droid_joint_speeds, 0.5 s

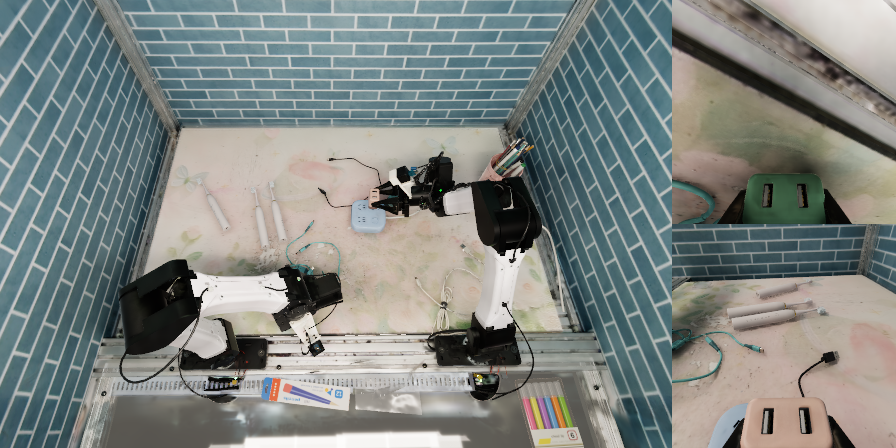R joints 9 124 62 26 -75 -35, 398 -79 89, 6 99 -16, 100 -6 0, 41. L joints -68 81 37 -47 -10 80, 97 141 21, 16 9 -98, -52 86 0, 41. Camera -157 50 930, 49 -2 -87, -2 -100 1

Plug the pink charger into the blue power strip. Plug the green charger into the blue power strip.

[0.00, 0.00, 0.02, -0.05, -0.01, -0.04, 1.00, 0.00, 0.00, 0.00, 0.00, 0.00, 0.00, 1.00]
